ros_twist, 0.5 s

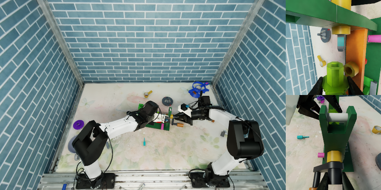R 330 -163 128, 18 85 -50, 98 -18 5, 22. L 352 -21 143, 63 -39 -67, -68 13 -72, 40. Camera -126 62 903, 64 -1 -77, -1 -100 1

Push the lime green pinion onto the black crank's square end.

right_twist: {linear: {x: 0.000, y: 0.000, z: 0.000}, angular: {x: 0.00, y: 0.00, z: 0.00}}
right_gripper: {position: 0.009}
left_twist: {linear: {x: -0.004, y: -0.015, z: -0.010}, angular: {x: 0.03, y: -0.02, z: 0.03}}
left_gripper: {position: 0.027}
